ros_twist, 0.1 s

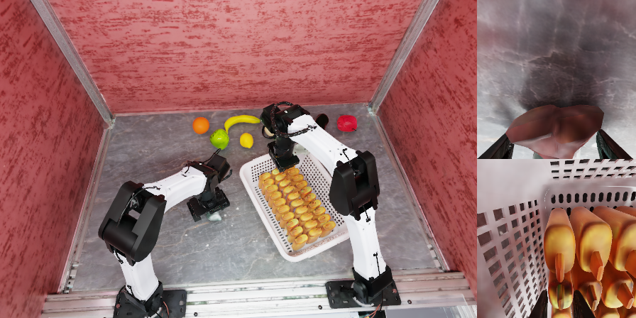R 389 -109 94, 1 -1 -100, -93 -36 0, 19. L 269 135 19, 0 0 -100, 42 -91 0, 71. Camera -107 44 890, 56 -1 -83, -5 -100 -2

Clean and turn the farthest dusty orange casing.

right_twist: {linear: {x: 0.000, y: 0.000, z: 0.000}, angular: {x: 0.00, y: 0.00, z: 0.00}}
right_gripper: {position: 0.019}
left_twist: {linear: {x: -0.001, y: -0.001, z: -0.003}, angular: {x: 0.00, y: 0.00, z: 0.00}}
left_gripper: {position: 0.064}
